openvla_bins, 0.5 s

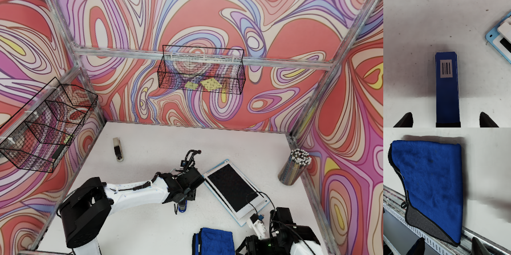R 181 443 677, -62 54 57, 78 50 38, 47. L -36 264 831, 5 24 97, 99 10 -7, 63. Camera 856, 2 -70 -71

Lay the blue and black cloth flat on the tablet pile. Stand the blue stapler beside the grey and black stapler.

128 128 129 129 128 128 130 128 128 128 127 127 127 176
